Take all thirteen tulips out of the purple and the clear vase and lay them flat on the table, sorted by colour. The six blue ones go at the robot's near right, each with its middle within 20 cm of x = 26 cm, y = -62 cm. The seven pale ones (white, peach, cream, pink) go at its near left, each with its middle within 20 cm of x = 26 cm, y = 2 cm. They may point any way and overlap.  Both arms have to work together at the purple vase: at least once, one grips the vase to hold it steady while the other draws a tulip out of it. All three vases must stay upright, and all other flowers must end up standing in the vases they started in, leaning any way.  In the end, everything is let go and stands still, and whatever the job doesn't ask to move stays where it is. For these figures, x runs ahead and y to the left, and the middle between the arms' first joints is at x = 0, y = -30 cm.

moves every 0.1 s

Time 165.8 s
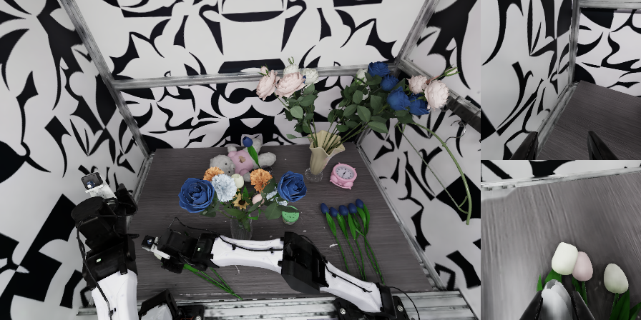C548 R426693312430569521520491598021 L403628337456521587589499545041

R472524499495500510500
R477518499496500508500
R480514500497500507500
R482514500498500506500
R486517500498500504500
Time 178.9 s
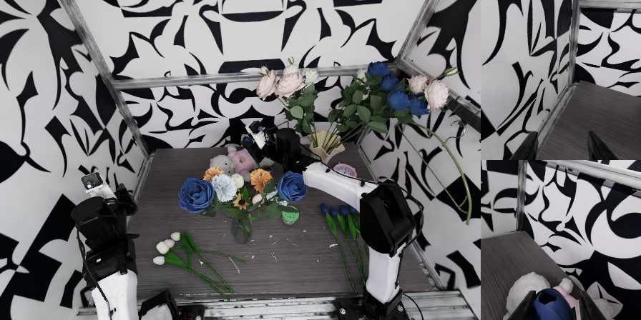C548 R498636398429514569564473572034 L403628337456521587589499545041

R497506499499499499495
R497507499499499499495
R496507499499499500495
R497506499499499500495
R497505499500499500495
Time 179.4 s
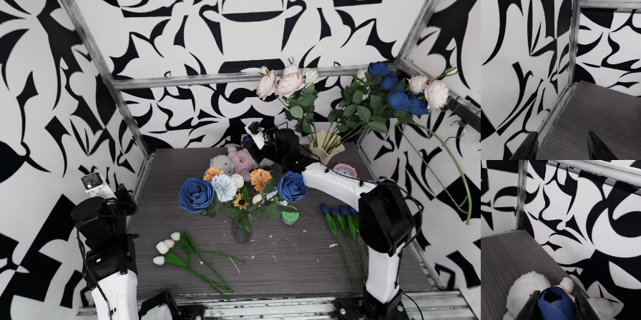C548 R498637399429515569564473572027 L403628337456521587589499545041

R498502499500499500495
R498502499500500500495
R499502499500500500495
R496493500500500500508
R493483500
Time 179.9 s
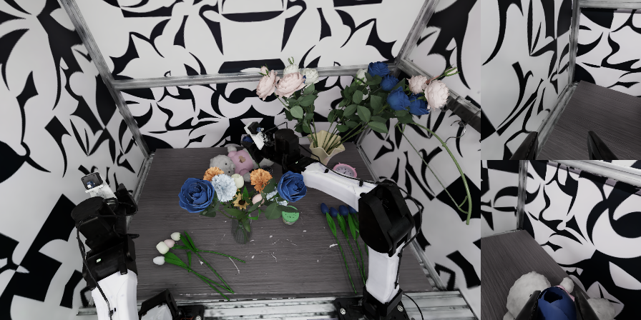C548 R497636398429515569564473572026 L403628337456521587589499545041

R495467494503499503500
R500453487506498507500
R508439477510497510500
R514421468514497514500
R513425470513497513500
